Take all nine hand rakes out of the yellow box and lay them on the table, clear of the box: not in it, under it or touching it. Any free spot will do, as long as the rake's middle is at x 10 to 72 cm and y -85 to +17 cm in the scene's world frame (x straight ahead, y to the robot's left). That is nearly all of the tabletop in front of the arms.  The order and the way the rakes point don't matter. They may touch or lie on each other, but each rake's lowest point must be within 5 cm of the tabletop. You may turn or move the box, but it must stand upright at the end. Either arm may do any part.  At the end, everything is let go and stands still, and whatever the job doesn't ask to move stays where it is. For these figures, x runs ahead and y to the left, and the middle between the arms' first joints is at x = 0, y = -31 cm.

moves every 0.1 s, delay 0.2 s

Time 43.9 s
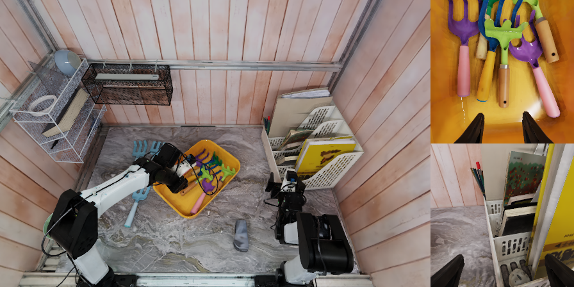C552 R567699366516516597599499484089 L464709361531591528566501425042

L503540503
L502534502
L501532499
L499527498498501501493
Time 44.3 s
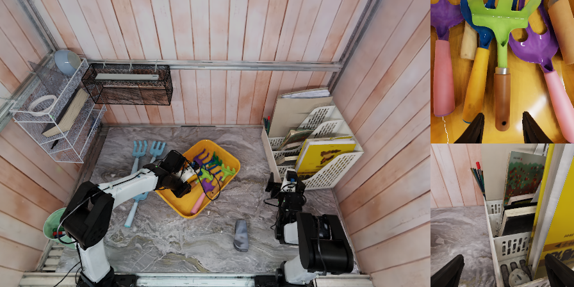C552 R567699366516516597599499484089 L465720362530592527566501425042

L498523497498501501493
L497520496498501501495
L496520495497500502500
L495520494497500502500
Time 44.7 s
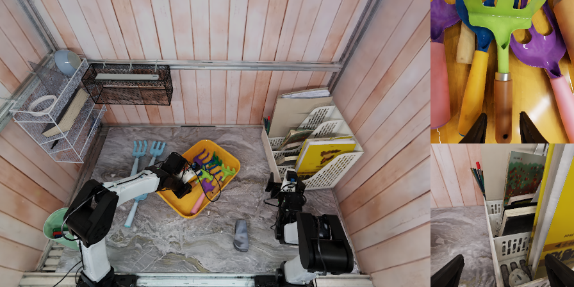C552 R567699366516516597599499484089 L466724363531591528565501424036

L495520494496500502500
L495520494496500502500
L496517493496500502500
L498510495
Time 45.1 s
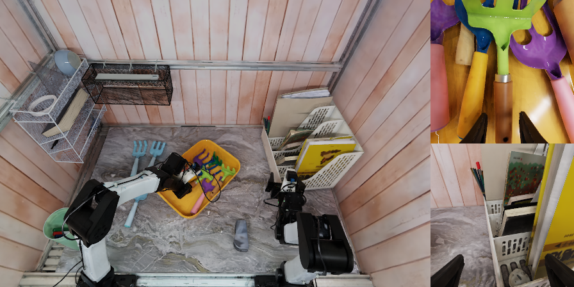C552 R567699366516516597599499484089 L466725363532591528565501424035

L499503499
hold
hold
hold
